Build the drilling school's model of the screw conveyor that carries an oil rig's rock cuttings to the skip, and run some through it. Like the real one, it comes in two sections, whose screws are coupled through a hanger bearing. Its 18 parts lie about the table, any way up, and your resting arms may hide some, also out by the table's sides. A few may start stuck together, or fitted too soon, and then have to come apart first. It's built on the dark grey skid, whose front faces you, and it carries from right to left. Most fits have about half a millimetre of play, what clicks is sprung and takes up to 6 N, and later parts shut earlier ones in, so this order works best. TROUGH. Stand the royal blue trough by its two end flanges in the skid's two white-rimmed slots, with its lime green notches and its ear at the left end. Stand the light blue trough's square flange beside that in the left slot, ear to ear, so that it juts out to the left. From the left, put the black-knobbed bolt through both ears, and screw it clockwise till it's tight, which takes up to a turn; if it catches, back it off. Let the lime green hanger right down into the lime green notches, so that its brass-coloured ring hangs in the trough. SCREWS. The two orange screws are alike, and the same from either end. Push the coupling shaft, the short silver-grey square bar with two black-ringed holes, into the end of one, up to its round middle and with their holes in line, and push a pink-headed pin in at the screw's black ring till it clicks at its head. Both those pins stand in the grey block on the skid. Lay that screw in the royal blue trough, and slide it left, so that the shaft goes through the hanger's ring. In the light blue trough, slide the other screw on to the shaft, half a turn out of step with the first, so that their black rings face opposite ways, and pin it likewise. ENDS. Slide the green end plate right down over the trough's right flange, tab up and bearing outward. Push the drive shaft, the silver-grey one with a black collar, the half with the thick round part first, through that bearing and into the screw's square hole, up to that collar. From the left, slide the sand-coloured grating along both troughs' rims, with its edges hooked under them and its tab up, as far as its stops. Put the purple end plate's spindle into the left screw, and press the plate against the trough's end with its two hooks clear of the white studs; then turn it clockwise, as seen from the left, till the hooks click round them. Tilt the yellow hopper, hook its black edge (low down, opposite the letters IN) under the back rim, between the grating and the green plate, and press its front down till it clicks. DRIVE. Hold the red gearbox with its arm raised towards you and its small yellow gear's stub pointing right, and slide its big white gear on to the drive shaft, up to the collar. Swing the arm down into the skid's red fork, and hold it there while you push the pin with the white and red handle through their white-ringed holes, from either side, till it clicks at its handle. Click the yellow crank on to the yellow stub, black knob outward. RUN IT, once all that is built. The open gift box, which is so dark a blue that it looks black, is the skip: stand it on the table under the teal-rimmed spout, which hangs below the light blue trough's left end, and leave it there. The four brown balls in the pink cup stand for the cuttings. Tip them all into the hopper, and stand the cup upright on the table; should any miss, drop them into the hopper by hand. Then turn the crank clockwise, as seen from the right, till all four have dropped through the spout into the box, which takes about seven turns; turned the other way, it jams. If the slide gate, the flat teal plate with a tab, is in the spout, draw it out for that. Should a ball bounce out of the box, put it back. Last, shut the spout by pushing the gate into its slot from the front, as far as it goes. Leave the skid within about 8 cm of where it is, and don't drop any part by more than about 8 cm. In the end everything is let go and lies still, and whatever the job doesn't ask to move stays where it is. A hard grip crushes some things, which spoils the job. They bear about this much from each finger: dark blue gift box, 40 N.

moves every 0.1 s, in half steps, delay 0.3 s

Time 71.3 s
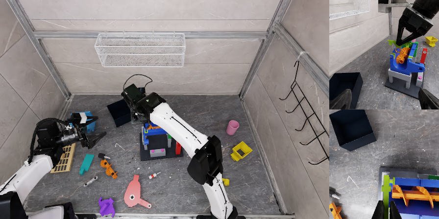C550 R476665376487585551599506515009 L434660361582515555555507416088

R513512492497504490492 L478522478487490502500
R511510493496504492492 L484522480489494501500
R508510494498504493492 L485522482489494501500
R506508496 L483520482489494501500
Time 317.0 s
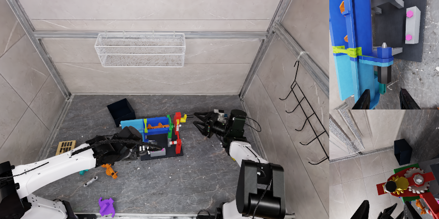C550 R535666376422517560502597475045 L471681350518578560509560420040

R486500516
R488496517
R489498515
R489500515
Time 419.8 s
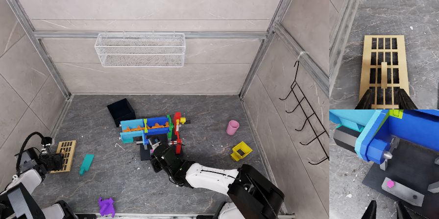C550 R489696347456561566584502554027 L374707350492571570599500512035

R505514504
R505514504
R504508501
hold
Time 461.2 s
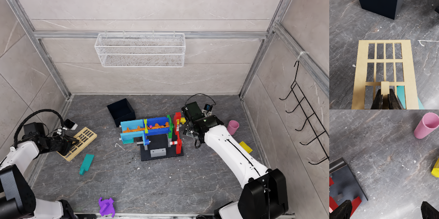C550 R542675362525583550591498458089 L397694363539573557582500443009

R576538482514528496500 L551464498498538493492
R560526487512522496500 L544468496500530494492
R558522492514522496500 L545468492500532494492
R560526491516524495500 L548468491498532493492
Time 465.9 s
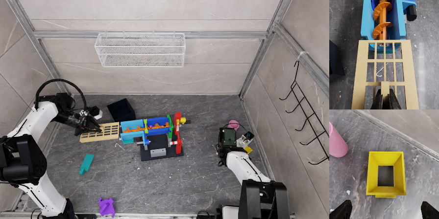C550 R587700351557572539556501417089 L429677366570571506513495401009

L501494503
L501494503
L501494503
L499494502
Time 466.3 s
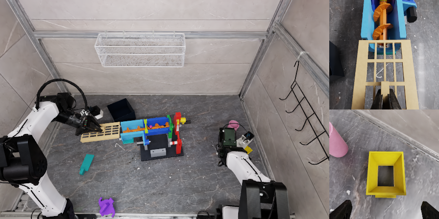C550 R587700351557572539556501417089 L430677366571570506513495401009

L500494500
L500494500
L500494500
L500494500
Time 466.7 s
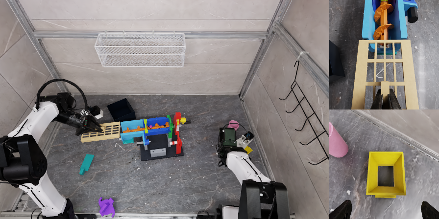C550 R587699351557572539556501417089 L430677366571570506514495401009

L500496500
hold
hold
hold
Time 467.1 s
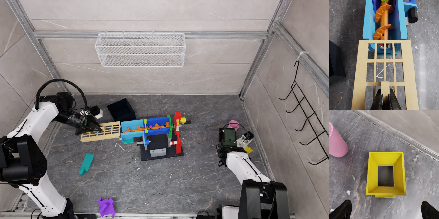C550 R587699351557572539556501417089 L430676366571570507514496401009

L500498500502500501492
L502498501504500499492
L504498501
L506498500
L508500503
L508502501
L508502501
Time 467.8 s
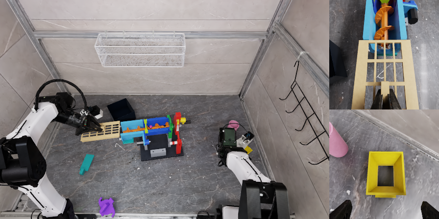C550 R587700351557572539556501417089 L430676366571570508514498401009

L508502501
L508500503
L508502503
L508502501
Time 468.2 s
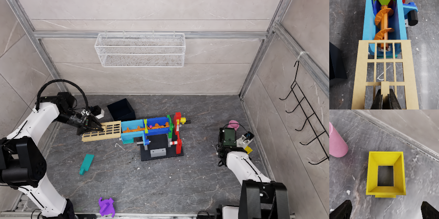C550 R587700351557572539556501417089 L432675366571570509514498401009

L510502501
L506502500
hold
hold
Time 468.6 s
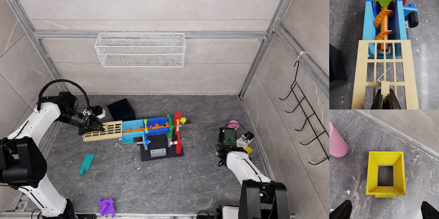C550 R587700351557572539556501417089 L433675367571570508514498401009

hold
L505502504
L511502506
L514502507499498502492
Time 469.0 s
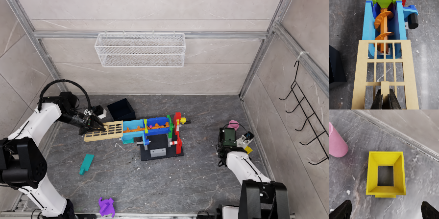C550 R587700351557572539556501417089 L434675367571570509514498401009

L517502506
L518502508
L518502508
L522502510
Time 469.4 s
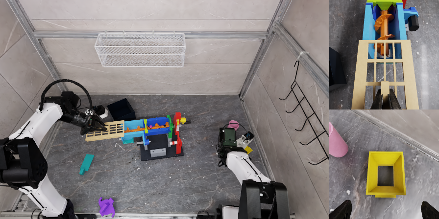C550 R587700351557572539556501417089 L435675367571570509514498401009

L526502509
L531502508
L535502510
L533502509
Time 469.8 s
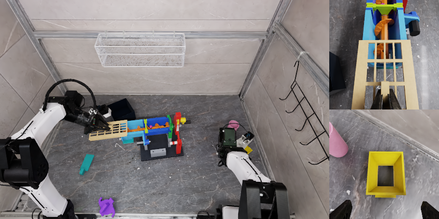C550 R587700351557572539556501417089 L439675368571570508514498401009

L533502509
L533502509
L533502509
L523502508
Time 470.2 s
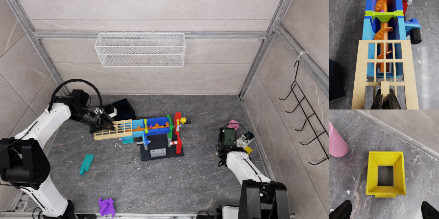C550 R587700351557572539556501417089 L445675368571570508513498401009

L523504508
L521504507
L523504508
L519504506
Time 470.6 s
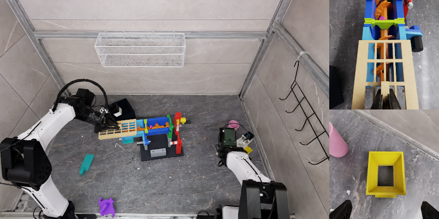C550 R587700351557572539556501417089 L449675369571570508514498401009

L517504506
L518504504
L522504503
L520504503500502500492
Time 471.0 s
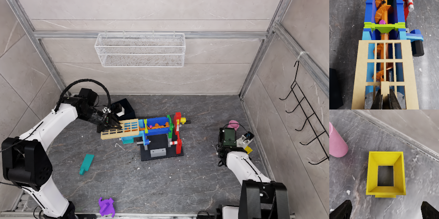C550 R587700351557572539556501417089 L452675369570571509514498401009

L514504503
L510504501
L508504501
L506504502
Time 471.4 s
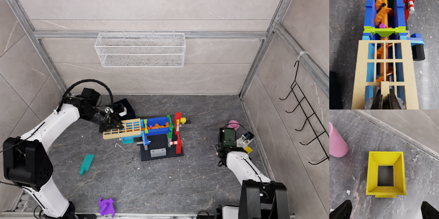C550 R587700351557572539556501417089 L454675369570571509515498401009

L506504502
L506506502
L506504502
L506504502
L504504501
L504504501
L502504501
hold
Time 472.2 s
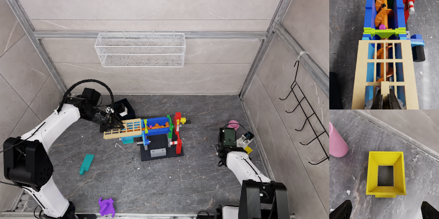C550 R587700351557572539556501417089 L455675369570571509514499401009

hold
hold
hold
hold
hold
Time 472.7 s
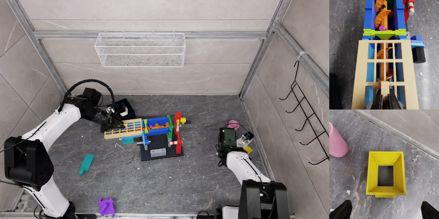C550 R587700351557572539556501417089 L456675370570570509514499401009

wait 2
L501502503
L505502504
L509502505
L511504504
L514504503499498502492
L516504503
L520504505
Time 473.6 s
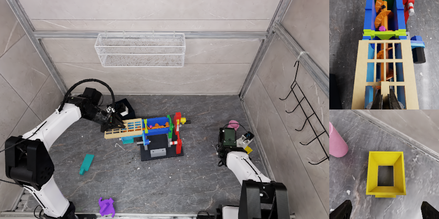C550 R587700351557572539556501417089 L456675370570570509514498401009

L521504505
L516504503
L516504503
L518504504
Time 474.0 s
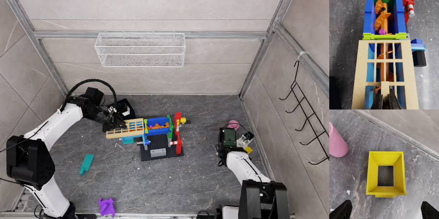C550 R587700351557572539556501417089 L458675370571570508513498401009

L516504503
L516504503
L516504501
L516504501
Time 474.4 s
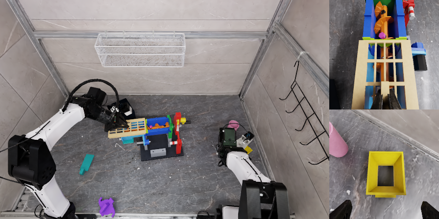C550 R587700351557572539556501417089 L460675370571570508513499401009

L512504502
L508504501
L504504499
L504504499
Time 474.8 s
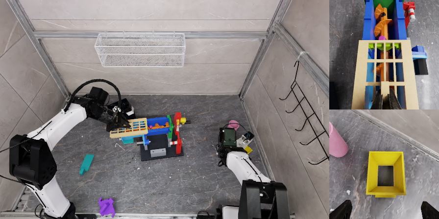C550 R587700351557572539556501417089 L462675371570570509513499401009

L504504499
L504504501
L500504500
L498504499
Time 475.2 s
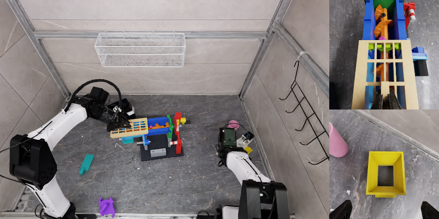C550 R587700351557572539556501417089 L463675371570570509514499401009

L498504499
L498504499
L498504499
L498504499
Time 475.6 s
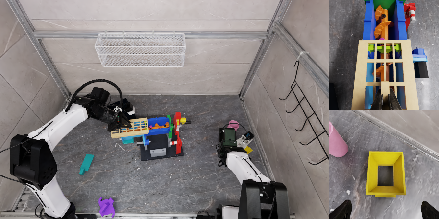C550 R587700351557572539556501417089 L463675371570571509514498401009

L498504499
L498504499
L508504503
L517504506
L525504507
L529502508
L529504508
L527502507
L520502505
L518504504
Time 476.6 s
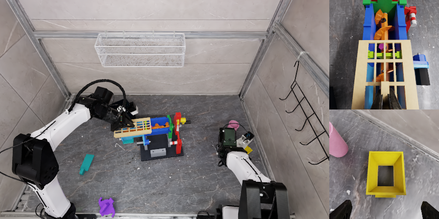C550 R587700351557572539556501417089 L467675371570571509514499401009

L518504504
L520504505
L521504505
L521504505
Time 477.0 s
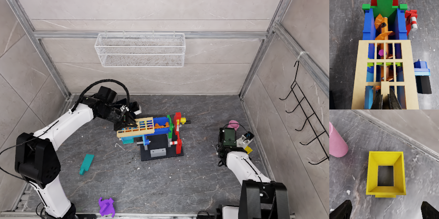C550 R587700351557572539556501417089 L470675372570571509514499401009

L518504504
L516504501
L514504503
L512504502
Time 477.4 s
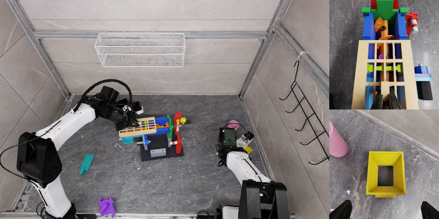C550 R587700351557572539556501417089 L472675372570571509514499401009

L510504501
L510504501
L508504501
L508504501
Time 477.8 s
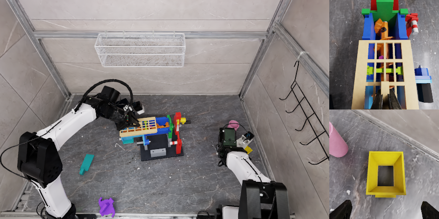C550 R587700351557572539556501417089 L473675372570571509515499401009

L508504501
L506504502
L504504501
L502504501
L502504501
L502504501
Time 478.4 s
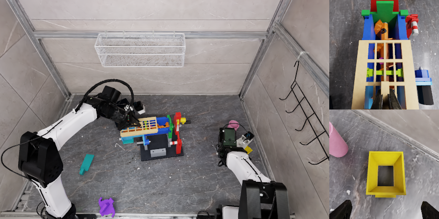C550 R587700351557572539556501417089 L473675372570571509515499401009

L502504501
L502504501
L502504501
L502504501
L502504501
L502504501500500500520
L502504501500500500520
L502502501500502500517
L491492508
L486488510506498500500
L489488509
L491490508
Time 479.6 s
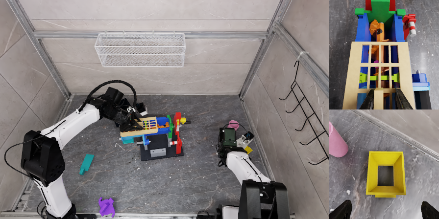C550 R587700351557572539556501417089 L476677371570571506514496401028

L491490508
L477476507
L462464506
L456454504
L457448502507498498500
L462446500509500499500
L469446492507502498500
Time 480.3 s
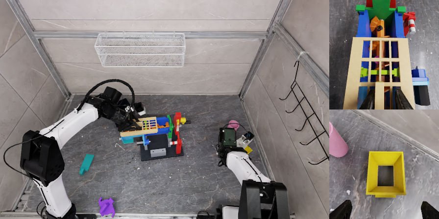C550 R587700351557572539556501417089 L473677371569572505514494401028

L486454487505504498500
L495464484505504498500
L501472484
L503474486
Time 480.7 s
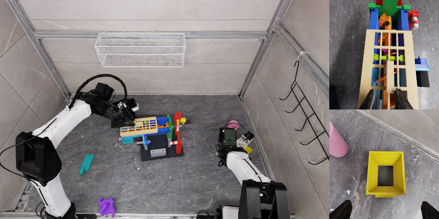C550 R587700351557572539556501417089 L466672373569572509516496401028

L504476489
L504476489
L504478489
L504484493
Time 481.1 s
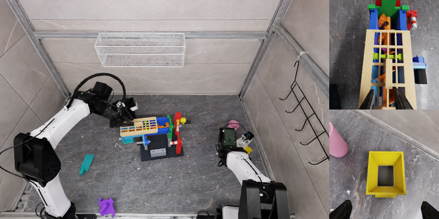C550 R587700351557572539556501417089 L466671373569572509516497401028

L506492496
L505498498
L504500499
hold
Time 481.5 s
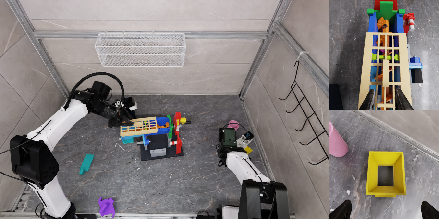C550 R587700351557572539556501417089 L465668371569571510515498401028

hold
hold
hold
hold
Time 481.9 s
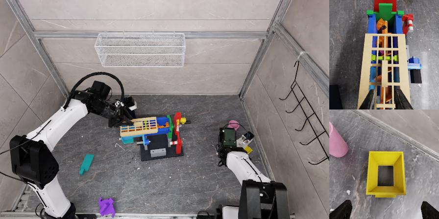C550 R587700351557572539556501417089 L466668371570571509515498401028

L490506473495494509500
L481508445490486516500
L474512421488480521500
L470522409487476527500
L466534414486474529500
L460550419483470530500
L467548449485474525500
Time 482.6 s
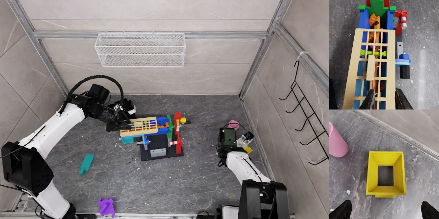C550 R587700351557572539556501417089 L464668365567573510517497402028

L466548450487474525500
L465548448489474526500
L463556428488472530500
L469540449492478523500
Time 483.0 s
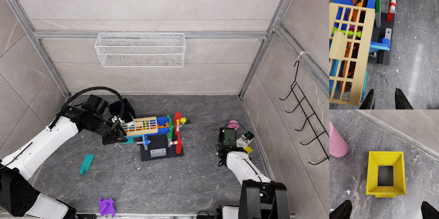C550 R587700351557572539556501417089 L461671351558581511527494404028

L468540451492476523500
L463548447492474525500
L458560431488470530500
L466546450492476525500
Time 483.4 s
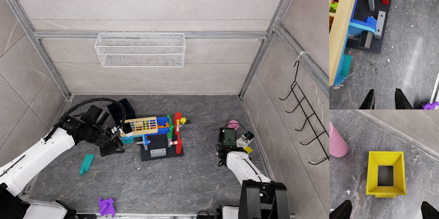C550 R587700351557572539556501417089 L458675341550586511534492406028

L466542452492474525500
L461548447491472526500
L457558428488472530500
L461546447492476525500
